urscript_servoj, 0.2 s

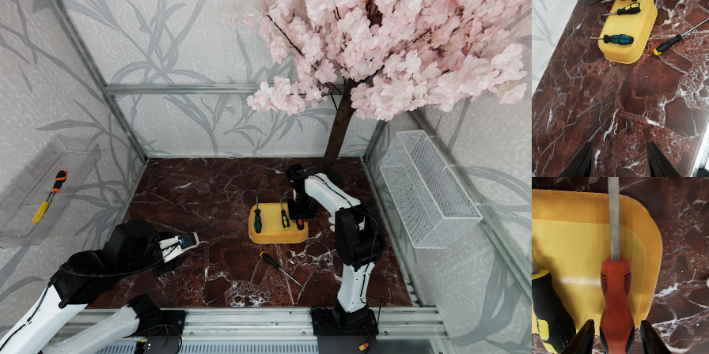R joints 20 108 85 -67 0 17, 328 -187 92, -2 0 -100, 5 -100 0, 41. L joints -41 37 56 -63 -1 33, 151 175 247, 54 -45 -71, -84 -38 -39, 47. Camera -125 -60 888, 64 0 -77, 0 -100 0
servoj([0.3429, 1.8860, 1.4828, -1.1779, -0.0028, 0.2962]) # right
rq_move(146) # right
servoj([-0.7179, 0.6536, 0.9710, -1.1013, -0.0172, 0.5772]) # left
rq_move(127) # left

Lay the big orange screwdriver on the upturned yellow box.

servoj([0.3435, 1.8849, 1.4892, -1.1856, -0.0029, 0.2963]) # right
rq_move(134) # right
rq_move(124) # left
